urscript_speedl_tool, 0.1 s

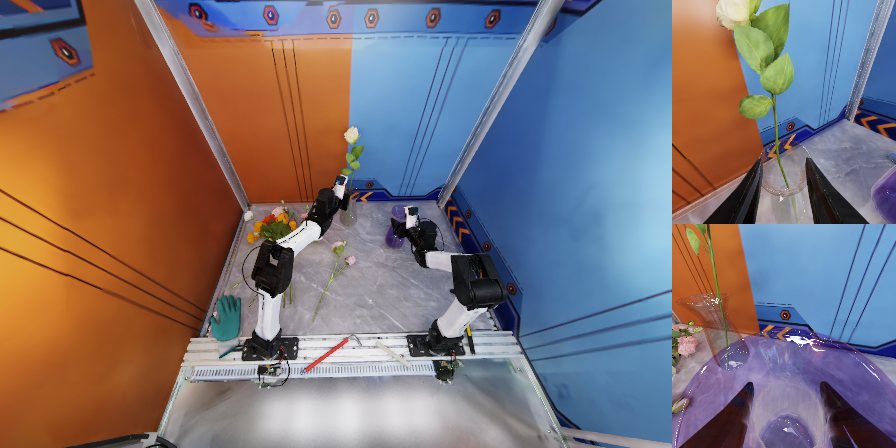R 286 709 620, -30 16 94, 95 2 30, 69. L 38 595 690, 47 7 88, 87 8 -48, 44. Camera 878, -1 77 64, 100 1 0

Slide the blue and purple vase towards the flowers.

speedl(in_tool([-0.014, -0.108, -0.087, 0.19, -0.02, -0.02]), a=5) # right
rq_move(179) # right
speedl(in_tool([-0.059, 0.040, -0.135, 0.05, -0.49, -0.06]), a=5) # left
rq_move(133) # left
